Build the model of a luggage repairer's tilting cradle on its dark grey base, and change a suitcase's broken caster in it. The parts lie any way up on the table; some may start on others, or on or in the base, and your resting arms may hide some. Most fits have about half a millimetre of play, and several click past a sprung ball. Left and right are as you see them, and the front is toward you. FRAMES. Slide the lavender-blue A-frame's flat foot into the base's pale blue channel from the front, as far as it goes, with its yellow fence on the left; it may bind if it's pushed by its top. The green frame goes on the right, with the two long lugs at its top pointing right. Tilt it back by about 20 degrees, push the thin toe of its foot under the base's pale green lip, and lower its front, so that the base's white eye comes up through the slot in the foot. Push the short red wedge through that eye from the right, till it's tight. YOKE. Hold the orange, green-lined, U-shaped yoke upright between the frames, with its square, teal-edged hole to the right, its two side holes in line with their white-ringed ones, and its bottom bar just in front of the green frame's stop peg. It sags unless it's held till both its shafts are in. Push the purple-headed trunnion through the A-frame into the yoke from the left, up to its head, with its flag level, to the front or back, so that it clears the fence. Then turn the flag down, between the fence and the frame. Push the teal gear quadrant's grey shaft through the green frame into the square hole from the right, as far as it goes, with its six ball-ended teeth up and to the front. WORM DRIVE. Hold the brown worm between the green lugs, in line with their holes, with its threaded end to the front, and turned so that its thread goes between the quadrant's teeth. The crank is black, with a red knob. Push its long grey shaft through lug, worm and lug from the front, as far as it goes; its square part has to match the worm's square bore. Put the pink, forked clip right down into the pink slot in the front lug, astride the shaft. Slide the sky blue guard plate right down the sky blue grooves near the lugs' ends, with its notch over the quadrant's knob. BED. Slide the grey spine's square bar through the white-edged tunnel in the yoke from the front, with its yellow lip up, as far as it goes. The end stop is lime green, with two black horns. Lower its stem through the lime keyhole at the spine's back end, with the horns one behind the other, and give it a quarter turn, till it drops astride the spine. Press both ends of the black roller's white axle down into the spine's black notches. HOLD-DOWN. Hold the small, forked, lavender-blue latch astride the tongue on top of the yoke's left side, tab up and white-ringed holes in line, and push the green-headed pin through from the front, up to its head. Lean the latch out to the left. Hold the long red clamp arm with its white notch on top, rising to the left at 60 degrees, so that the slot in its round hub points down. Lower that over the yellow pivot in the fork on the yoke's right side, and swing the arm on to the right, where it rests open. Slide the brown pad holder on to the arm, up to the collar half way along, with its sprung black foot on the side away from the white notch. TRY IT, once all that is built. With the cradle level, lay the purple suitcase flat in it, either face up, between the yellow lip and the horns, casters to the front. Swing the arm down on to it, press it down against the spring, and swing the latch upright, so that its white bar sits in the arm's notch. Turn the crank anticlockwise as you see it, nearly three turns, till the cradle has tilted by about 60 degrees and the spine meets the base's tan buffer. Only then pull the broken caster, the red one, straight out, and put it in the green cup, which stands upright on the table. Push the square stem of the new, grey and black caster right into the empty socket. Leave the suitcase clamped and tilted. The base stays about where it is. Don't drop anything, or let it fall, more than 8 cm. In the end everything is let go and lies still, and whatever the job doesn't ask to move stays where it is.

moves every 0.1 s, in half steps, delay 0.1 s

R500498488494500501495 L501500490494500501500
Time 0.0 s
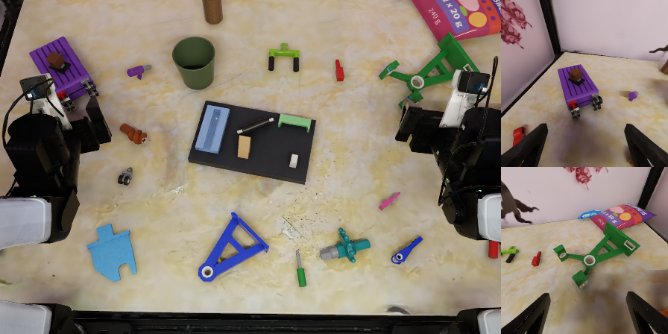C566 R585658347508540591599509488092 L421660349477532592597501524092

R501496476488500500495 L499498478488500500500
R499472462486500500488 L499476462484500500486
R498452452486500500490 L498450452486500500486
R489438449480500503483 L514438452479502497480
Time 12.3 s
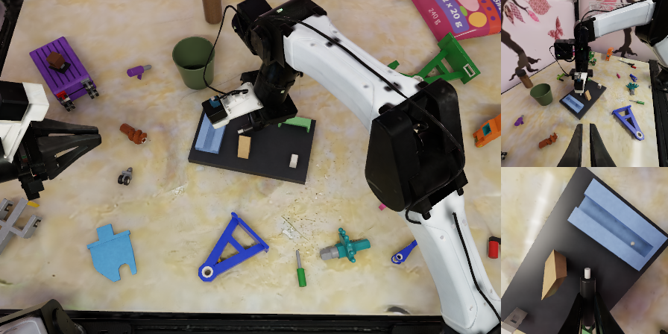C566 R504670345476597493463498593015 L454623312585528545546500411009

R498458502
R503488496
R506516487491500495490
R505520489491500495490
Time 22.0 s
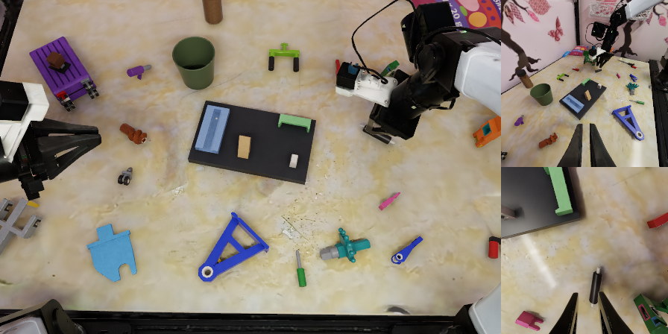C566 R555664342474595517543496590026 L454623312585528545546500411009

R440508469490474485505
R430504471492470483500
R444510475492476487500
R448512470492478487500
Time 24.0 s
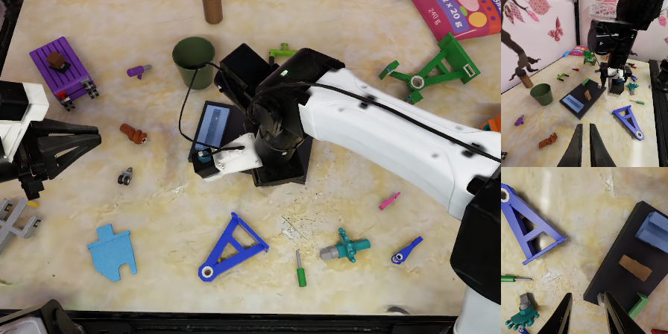C566 R504658313484599501476495597040 L454623312585528545546500411009

R463532450502476484500
R454534441504472483500
R463532450502476486500
R467534450502476486505
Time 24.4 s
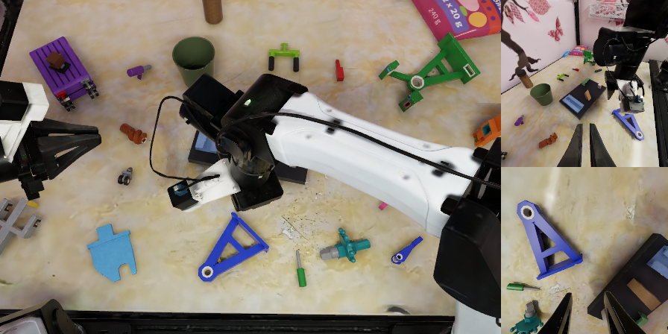C566 R496659304487599500463495593040 L454623312585528545546500411009

R469532448504476485505
R462534438506472485500
R469532446504476485500
R473532443504476485500
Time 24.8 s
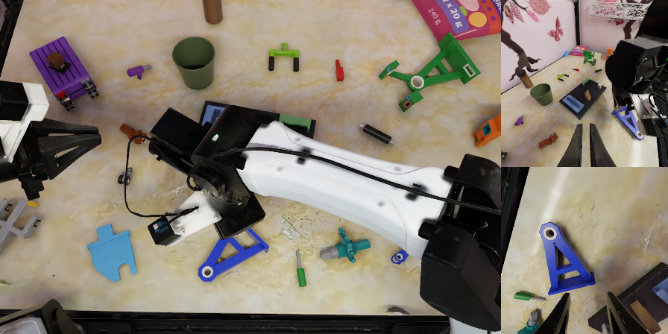C566 R490661295489599500451495587045 L454623312585528545546500411009

R477532450504478485500
R479532450506478485500
R485530462504484487500
R491530465504486487500
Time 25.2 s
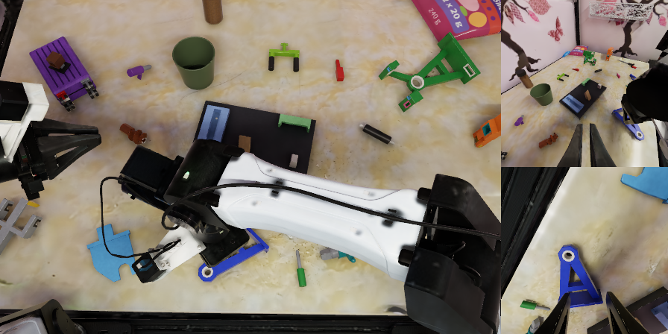C566 R485663286492600500442495581045 L454623312585528545546500411009

R494528472505488489500
R494528472505488489500
R492528473505488489500
R495528476505490489500
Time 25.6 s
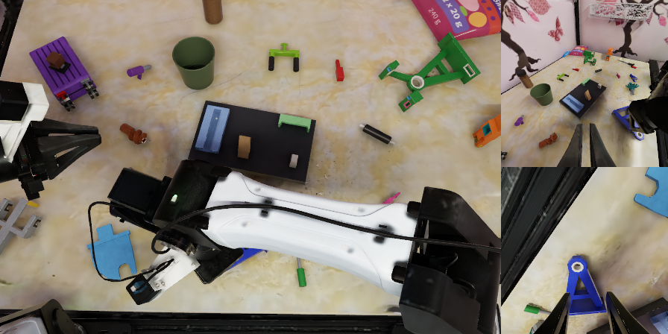C566 R483664281493600500437495578045 L454623312585528545546500411009

R496528482505492489500
R498526484505492489500
R496524482505492489500
R498526482503492490500
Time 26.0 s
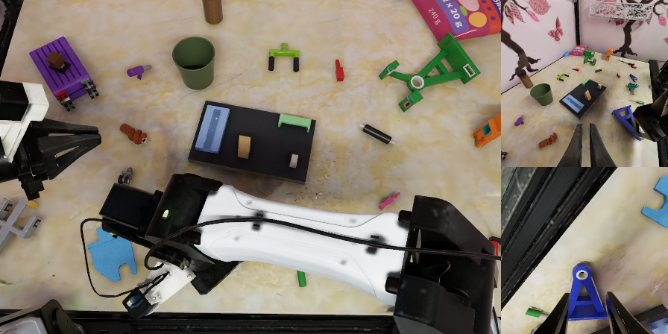C566 R482664278493600500434495575045 L454623312585528545546500411009

R500524486503492490500
R505524491503494490500
R505524493503496492500
R505524495503498492500
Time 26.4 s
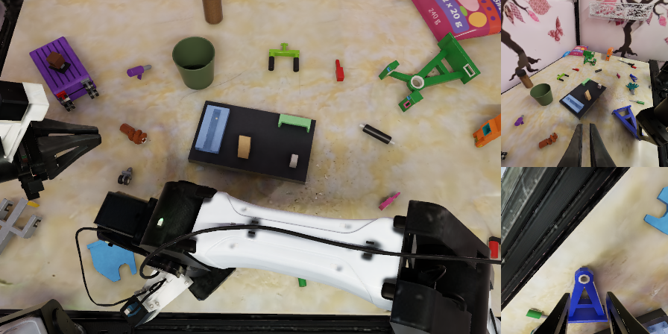C566 R481665276494600500433496574045 L454623312585528545546500411009

R505524495503498492500
R505524495503498492500
R505522495503498492500
R506516497503498494500
R504508501
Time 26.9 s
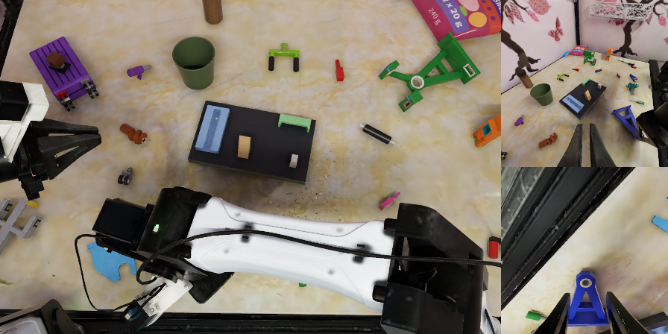C566 R481667275496600501431497573045 L454623312585528545546500411009

R502502502
hold
hold
hold
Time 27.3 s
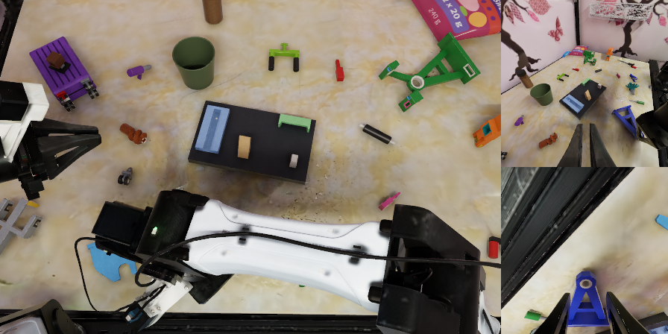C566 R481667276497600502431496572045 L454623312585528545546500411009

R504510503498502498500
R507518509
R507526509498504498500
R505530505
R499528508
R497526508
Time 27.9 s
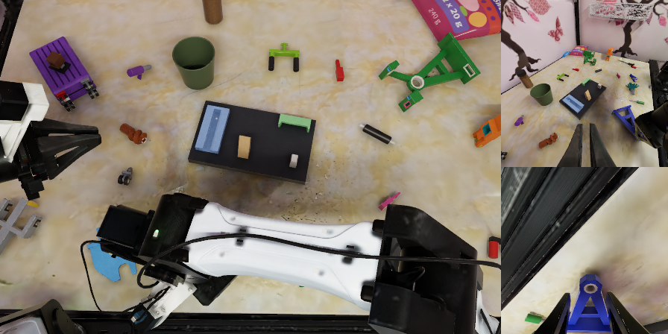C566 R483671275500600502431499573045 L454623312585528545546500411009

R497520508
R499520508
R499518508
R501520506500502500500
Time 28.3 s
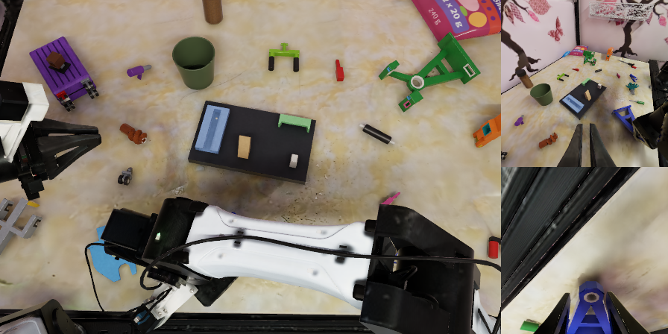C566 R483674275500600502431499572045 L454623312585528545546500411009

R501514506
R501510506
R501506506
R501504508
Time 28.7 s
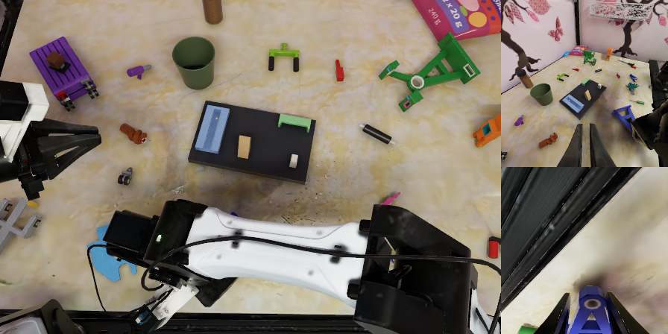C566 R483675275500600502431499572045 L454623312585528545546500411009

R501504506
R501504506
R501502506
R501502506
R501502506
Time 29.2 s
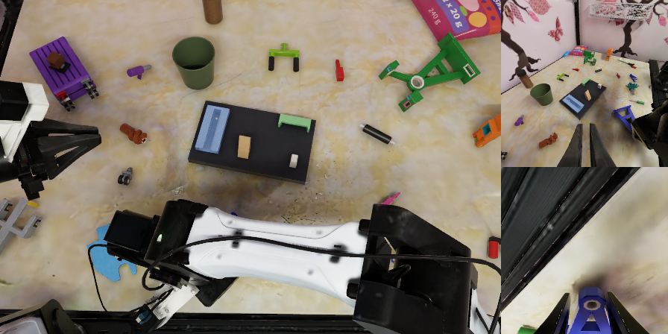C566 R483676276500600502431499573045 L454623312585528545546500411009

hold
hold
R500500498498500500460
R500500498498500500460
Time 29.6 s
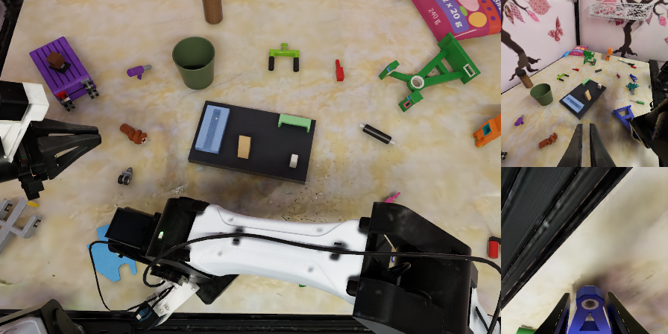C566 R483676276500600502432498573037 L454623312585528545546500411009

R500500498498500500471
R500500498498500500471
R500500498498500500471
R508480497498500496490
R511460495497500494490
R504440498498500498490
R492424501501500504490
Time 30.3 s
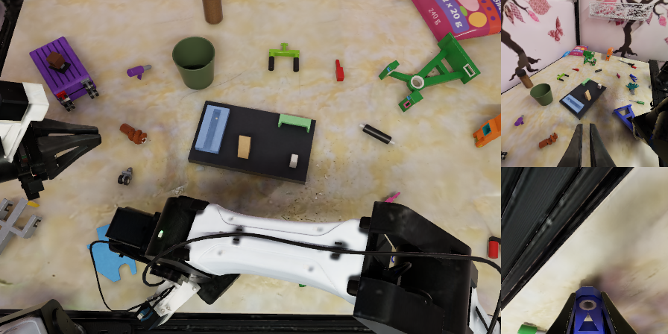C566 R484675276501600501432500573030 L454623312585528545546500411009

R490436501501500506490
R496450501
R500462498
R498464498
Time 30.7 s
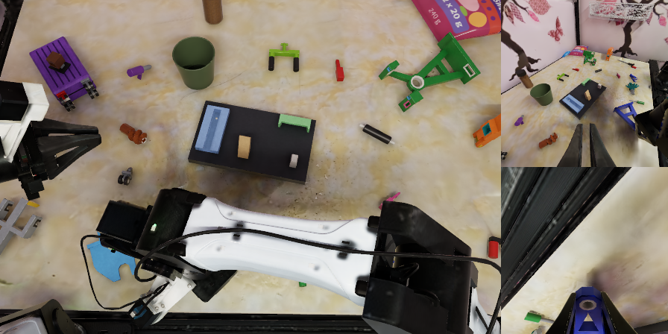C566 R483670276502600501432501573030 L454623312585528545546500411009

R494464501503500506490
R494464501503500508490
R494468501503500508490
R496474501503500506490
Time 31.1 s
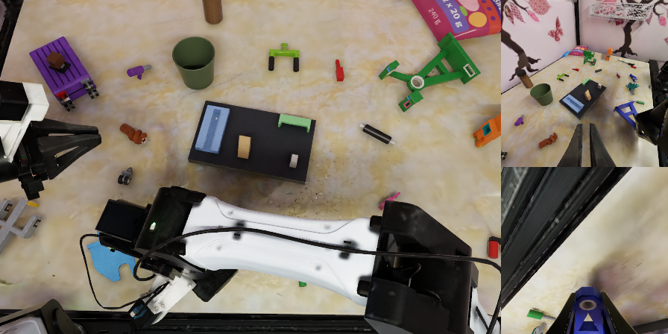C566 R483669276502600501432501573030 L454623312585528545546500411009

R496480501
R496490501
hold
hold
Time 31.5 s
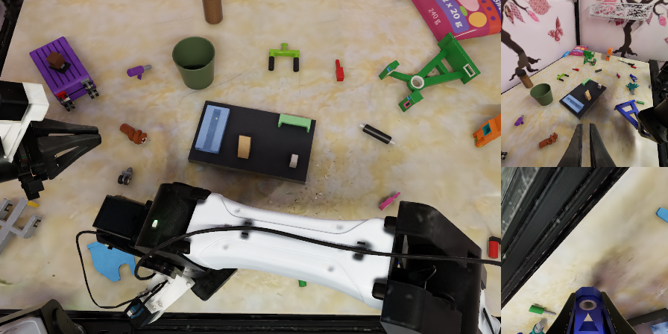C566 R483666276499600501432498573030 L454623312585528545546500411009

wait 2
R494490513501504510490
R487478524501508520490
R482454545500514534490
R482438563502520544490
R480420581501526552490
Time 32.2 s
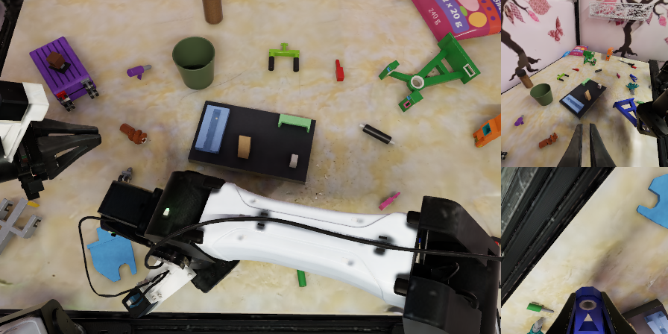C566 R482660280491600502436492576030 L454623312585528545546500411009

R477412588501528558490
R474408592500530563490
R474408592500530564490
R470406593500528566490 L503494510501496496500
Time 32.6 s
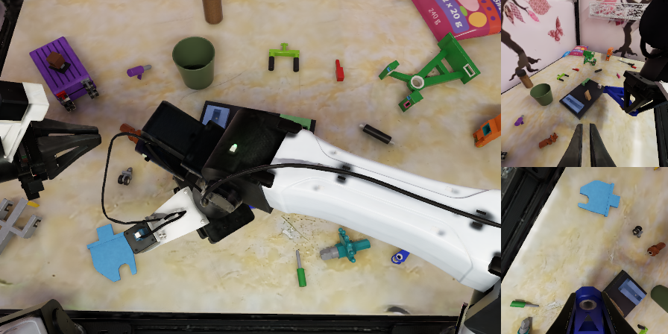C566 R483644295465593508454475585030 L454623312585528545546500411009

R468402595503528568490 L505490520501492494500
R464396597505528570490 L511486525503488492500
R464390599505528572490 L516480528505486489500
R464384599505528574490 L520474534506480487500
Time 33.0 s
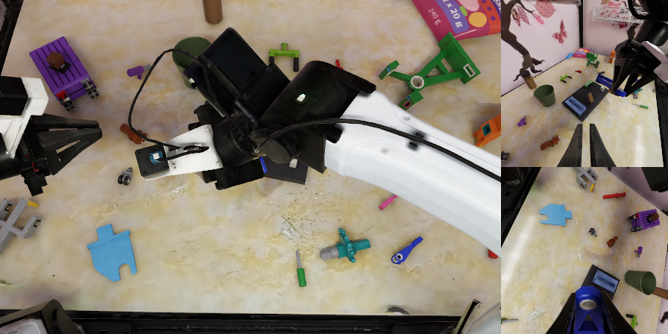C566 R483629311442579518478464591030 L455623314584525548550500413009

R467378601508528576490 L521470542508474485500
R469376603508528576490 L523466552511464478506
R471372605510528575490 L522456560515456474506
R474378598511526571490 L527446571518446465510
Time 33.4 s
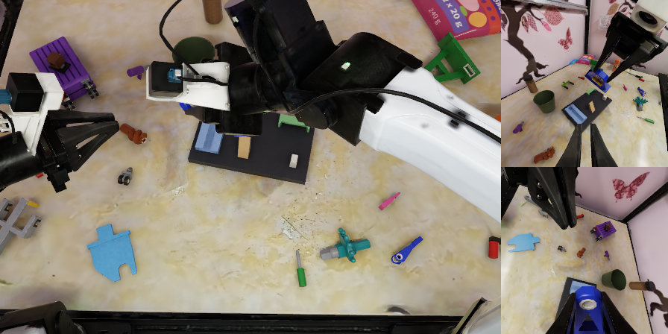C566 R482614326425559531506460591030 L461622317582519555556497417012

R477382590510524565490 L533432581523436457507
R480398577511520557490 L537430582522434453510
R481410569510516549490 L535430580522430449506
R481428557511512541490 L526436577520432451508
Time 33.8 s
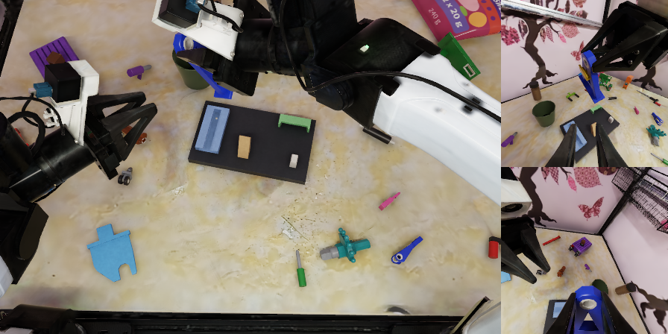C566 R483601337418539543529463588030 L472620325572507569569490428025

R480444551510508533490 L523446568518436453505
R481460539511504523490 L514452559517444460507
R482470533510502519490 L511456551515450464500
R483474526512502515490 L509458537514462470500
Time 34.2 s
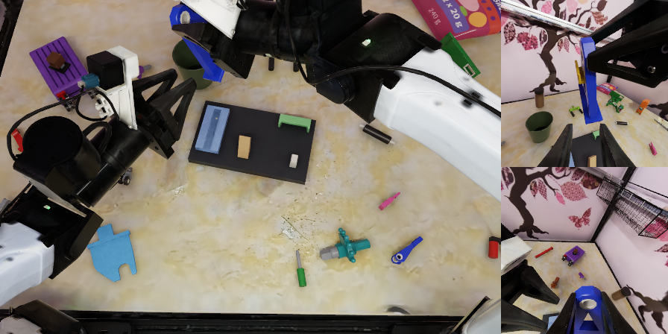C566 R482596341417531547536466587030 L483619334557497582580480444034

R485474524512500515490 L512454529513472476500
R485476524512500513490 L500448518514480480500
R487478524512500513490 L492450513514484484500
R487478522511500511490 L487456508512488486500
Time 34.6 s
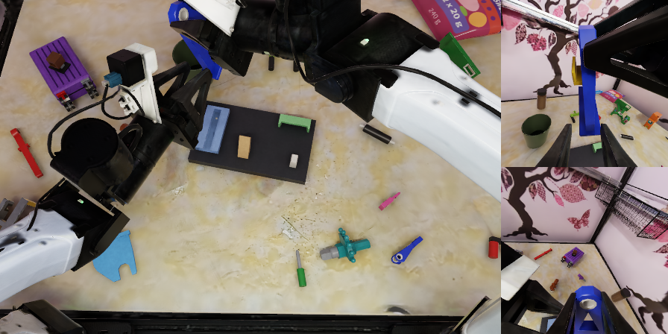C566 R482596342417530547537466586030 L486619337549493587584476451035

R492478513509500511490 L489464505511490489500
R493474507509500509490 L493468505509492489500
R496476502507500507490 L493468505509492491500
R498482500507500505490 L494472503507494491500
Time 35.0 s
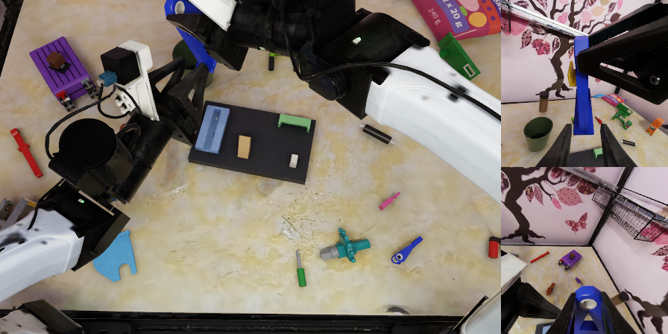C566 R481595345416526548538465586030 L485617338546490588585475453035

R498484500504500503490 L496480502505496495500
R498488500 L498492500
R500492500
R500494498
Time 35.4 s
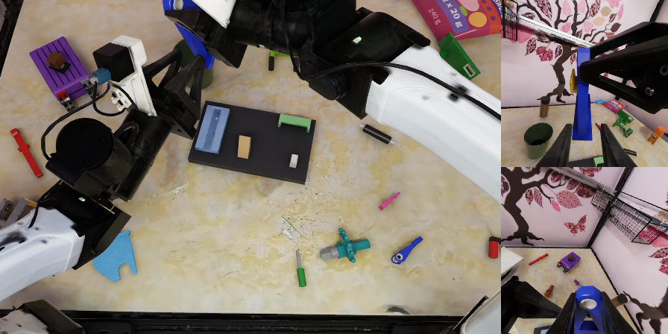C566 R481594345416524549539465585030 L485614339543486589585474455035

hold
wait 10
L502502514
L503502524499500504500
L504500530499502506500
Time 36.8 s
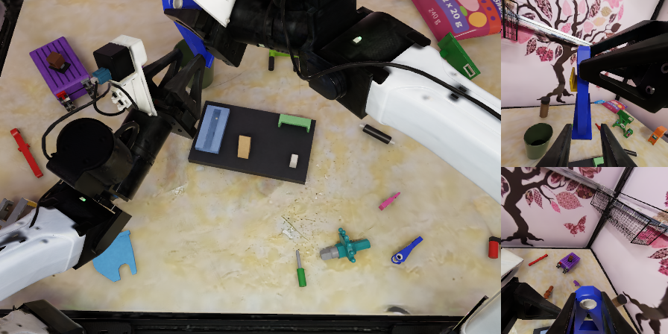C566 R481593345416524549539464585030 L485614339543486589585474455035

L503496522
L501496520
L504498518
L505498520
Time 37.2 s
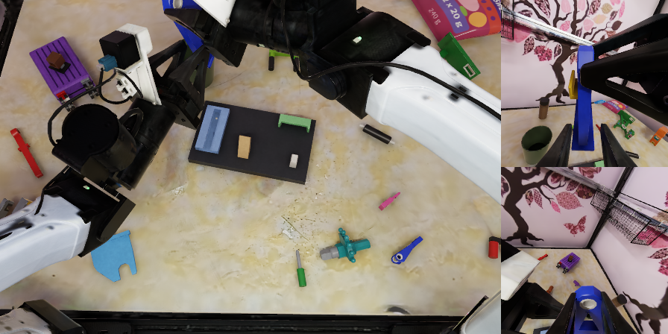C566 R481593345416524549539464585030 L486614342544487589585474454035

L505498520500498502500
L505496520
L502496516
L498496512
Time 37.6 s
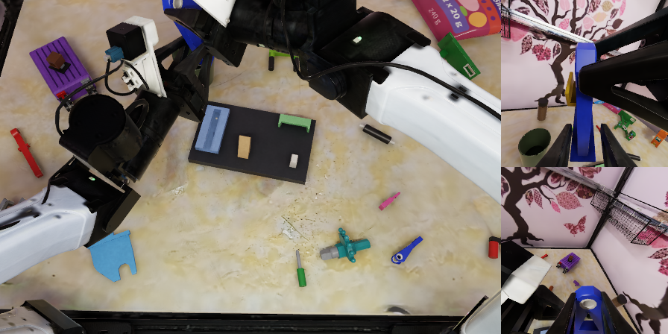C566 R481593345416524549539464585030 L488614345544488589585474454035

L497496506
L495498507
L495500507
L495500507
L495500505
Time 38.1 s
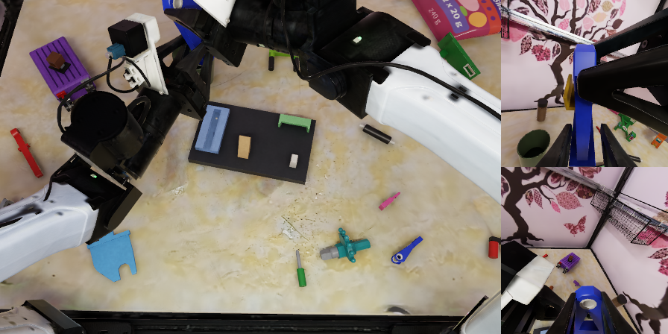C566 R481593345416524549539464585030 L488613346544488589585474454035

L495500505
hold
hold
hold
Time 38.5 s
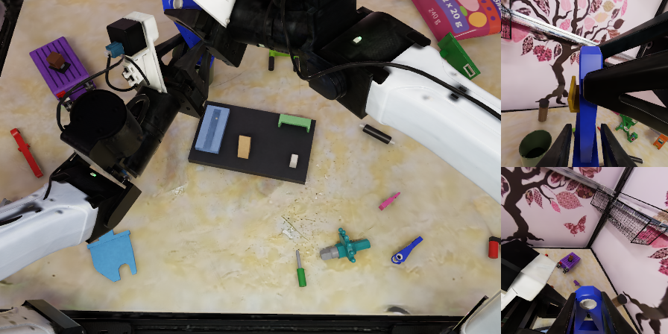C566 R481593345416524549539464585030 L487613346544488589586475455035

L500500500502500502465
L500500500502500500465
L500500498502500500485
L500500498500500500489
